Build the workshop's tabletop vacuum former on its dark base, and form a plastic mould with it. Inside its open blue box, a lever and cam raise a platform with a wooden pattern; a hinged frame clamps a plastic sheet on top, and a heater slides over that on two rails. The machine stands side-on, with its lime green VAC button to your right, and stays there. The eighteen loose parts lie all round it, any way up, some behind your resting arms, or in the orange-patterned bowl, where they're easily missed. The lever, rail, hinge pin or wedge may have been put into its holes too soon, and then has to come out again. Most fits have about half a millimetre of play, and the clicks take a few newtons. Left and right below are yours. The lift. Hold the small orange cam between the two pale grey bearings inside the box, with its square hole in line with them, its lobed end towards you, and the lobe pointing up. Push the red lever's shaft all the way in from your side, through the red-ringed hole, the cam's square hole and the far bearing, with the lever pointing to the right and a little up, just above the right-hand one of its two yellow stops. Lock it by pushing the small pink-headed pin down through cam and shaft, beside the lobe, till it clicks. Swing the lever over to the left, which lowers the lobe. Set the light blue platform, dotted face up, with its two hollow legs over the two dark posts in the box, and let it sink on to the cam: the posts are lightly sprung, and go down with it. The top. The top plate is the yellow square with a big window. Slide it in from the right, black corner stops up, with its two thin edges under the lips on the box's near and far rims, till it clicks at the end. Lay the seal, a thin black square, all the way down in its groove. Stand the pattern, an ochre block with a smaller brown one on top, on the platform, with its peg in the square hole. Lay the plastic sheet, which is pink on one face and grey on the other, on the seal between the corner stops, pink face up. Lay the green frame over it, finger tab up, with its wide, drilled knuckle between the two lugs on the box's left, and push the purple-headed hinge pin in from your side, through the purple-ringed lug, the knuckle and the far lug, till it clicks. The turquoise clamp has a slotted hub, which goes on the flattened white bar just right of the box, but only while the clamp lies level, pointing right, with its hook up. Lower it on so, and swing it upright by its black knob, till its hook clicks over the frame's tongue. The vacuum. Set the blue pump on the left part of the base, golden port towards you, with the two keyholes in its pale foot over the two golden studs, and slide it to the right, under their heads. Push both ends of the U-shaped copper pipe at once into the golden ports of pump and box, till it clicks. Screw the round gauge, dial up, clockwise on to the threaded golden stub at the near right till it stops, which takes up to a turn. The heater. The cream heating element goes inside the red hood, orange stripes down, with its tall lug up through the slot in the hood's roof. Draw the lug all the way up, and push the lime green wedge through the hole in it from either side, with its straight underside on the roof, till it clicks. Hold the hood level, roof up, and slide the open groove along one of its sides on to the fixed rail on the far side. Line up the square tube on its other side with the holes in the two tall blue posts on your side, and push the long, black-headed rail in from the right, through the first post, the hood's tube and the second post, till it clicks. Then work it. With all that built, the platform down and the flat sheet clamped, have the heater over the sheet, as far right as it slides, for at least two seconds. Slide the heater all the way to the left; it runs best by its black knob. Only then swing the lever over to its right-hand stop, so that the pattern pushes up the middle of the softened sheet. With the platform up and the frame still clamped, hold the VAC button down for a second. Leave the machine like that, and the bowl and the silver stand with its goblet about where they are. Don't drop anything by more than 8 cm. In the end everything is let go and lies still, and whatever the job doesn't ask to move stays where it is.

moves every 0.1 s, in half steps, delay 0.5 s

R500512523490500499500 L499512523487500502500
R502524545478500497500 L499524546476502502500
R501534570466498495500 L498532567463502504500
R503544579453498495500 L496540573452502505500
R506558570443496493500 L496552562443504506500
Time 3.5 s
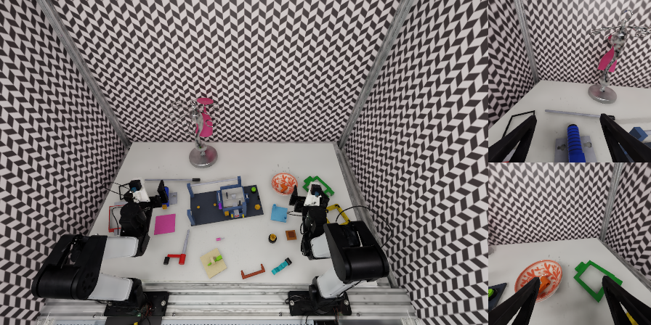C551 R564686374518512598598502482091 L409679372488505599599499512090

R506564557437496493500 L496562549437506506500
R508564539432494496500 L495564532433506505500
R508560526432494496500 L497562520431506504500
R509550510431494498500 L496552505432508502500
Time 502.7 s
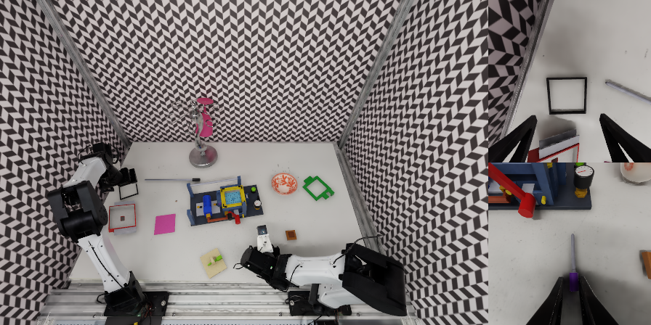C551 R515718326494574567599496513023 L369704387490597523592501538089

L498514495
L497526497
L498536499
L498548499
L498554499
L499560497
L497560497
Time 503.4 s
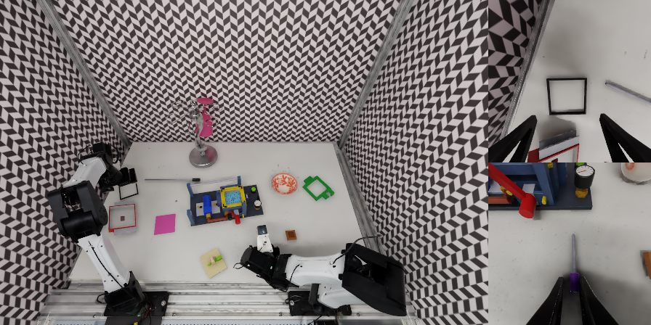C551 R515718326494574567599497513023 L369704387489597524592501538089

L497552497
L499546497
L500540494
L500540494
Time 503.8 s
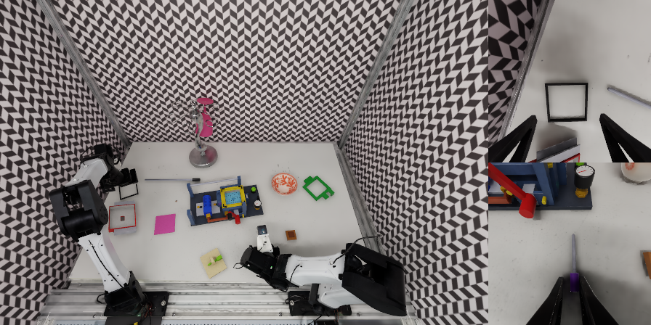C551 R515718326494574567599497513023 L368707389489596525592501538089

L501536490
L502532488
L501528485
L503526486
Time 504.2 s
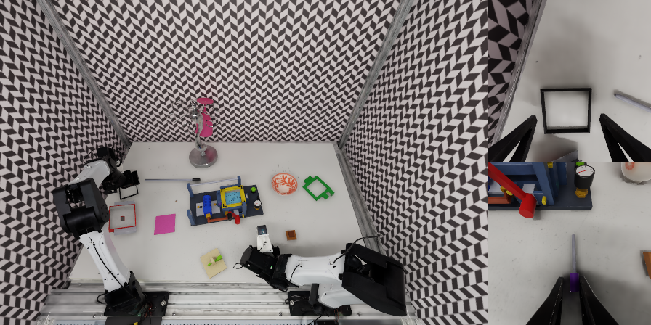C551 R515718326494574567599497513023 L368712390489596525592501538089

L503526486
L503526486495500496500
L502524488
L501516492497500497493
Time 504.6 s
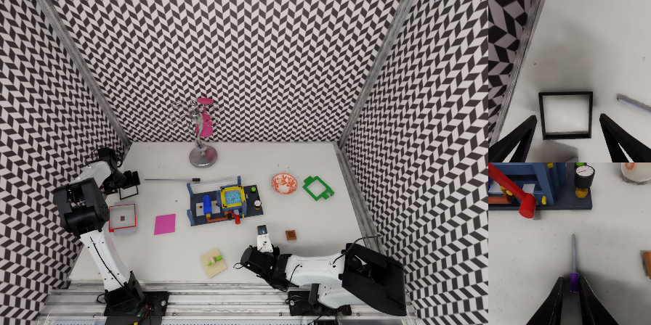C551 R515718326494574567599497513023 L368713391489596525592501538090

L499506497501500498493
L499504497501500498495
hold
hold
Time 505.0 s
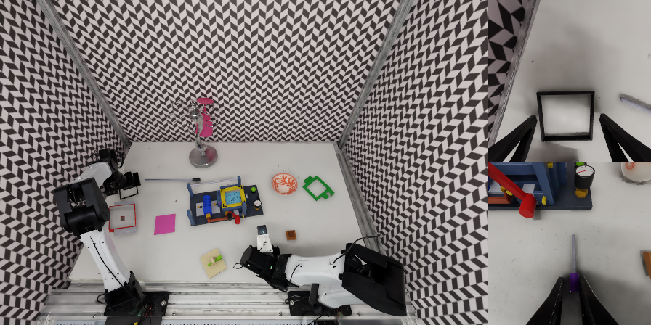C551 R515718326494574567599497513023 L368715390489596524592501538090

hold
L501502498500500500494
L501502498500500500494
L503502497
